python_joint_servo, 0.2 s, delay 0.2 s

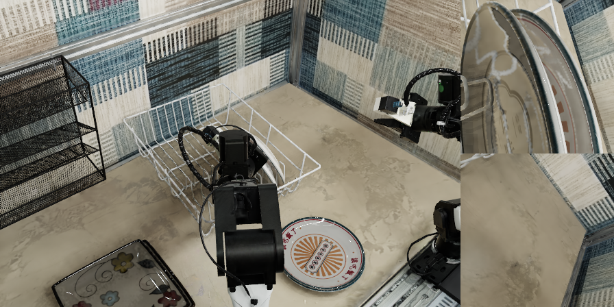R joints -26 37 35 -25 -29 -62, 267 -344 230, 91 9 -41, 37 -64 68, 22. L joints -37 113 72 19 16 -49, 427 -72 160, 55 -76 -36, -28 -57 77, 28. Camera -191 520 910, 57 -49 -66, -65 -76 1
right.servo_j([-0.458, 0.652, 0.612, -0.430, -0.513, -1.080])
right.gripper.move(0.022)
left.servo_j([-0.647, 1.967, 1.256, 0.338, 0.279, -0.854])
left.gripper.move(0.028)

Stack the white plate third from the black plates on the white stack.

right.gripper.move(0.023)
left.servo_j([-0.659, 1.959, 1.275, 0.311, 0.280, -0.856])
left.gripper.move(0.000)
